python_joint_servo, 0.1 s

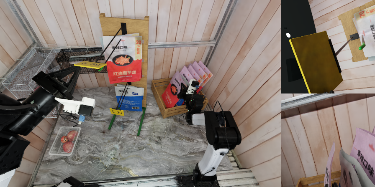R joints -5 105 46 68 -10 14, 504 -320 235, 99 8 13, 11 -97 -22, 3. L joints -28 60 100 -28 10 112, 222 151 617, 76 -61 22, 41 20 -89, 2. Camera -94 -9 858, 66 -4 -75, -8 -100 -1
right.servo_j([-0.081, 1.837, 0.795, 1.189, -0.172, 0.244])
right.gripper.move(0.003)
left.servo_j([-0.494, 1.041, 1.748, -0.486, 0.169, 1.951])
left.gripper.move(0.002)

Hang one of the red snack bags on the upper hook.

right.servo_j([-0.080, 1.833, 0.792, 1.215, -0.164, 0.249])
right.gripper.move(0.001)
